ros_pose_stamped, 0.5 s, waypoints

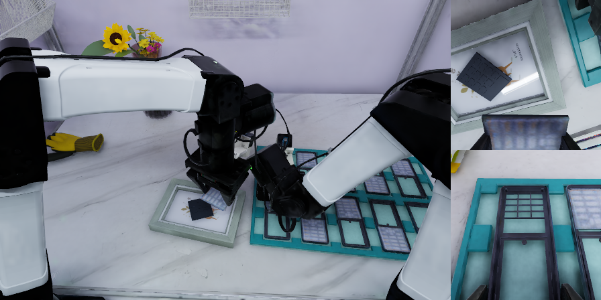R 321 -130 24, 79 -7 -61, -8 -100 1, 53. L 206 9 109, -1 2 -100, -50 -86 -2, 51. Camera -148 -32 558, 73 5 -68, 5 -100 -2
right_pose: {position: {x: 0.3205, y: -0.1303, z: 0.0237}, orientation: {x: 0.896, y: -0.034, z: 0.443, w: 0.021}}
right_gripper: {position: 0.0535}
left_pose: {position: {x: 0.2063, y: 0.0090, z: 0.1090}, orientation: {x: -0.965, y: 0.261, z: 0.008, w: 0.011}}
left_gripper: {position: 0.0510}

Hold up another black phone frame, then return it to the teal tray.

right_pose: {position: {x: 0.3235, y: -0.1260, z: 0.0535}, orientation: {x: 0.894, y: -0.036, z: 0.447, w: 0.015}}
right_gripper: {position: 0.0404}
left_pose: {position: {x: 0.2074, y: 0.0092, z: 0.1115}, orientation: {x: -0.965, y: 0.260, z: 0.011, w: 0.013}}
left_gripper: {position: 0.0474}
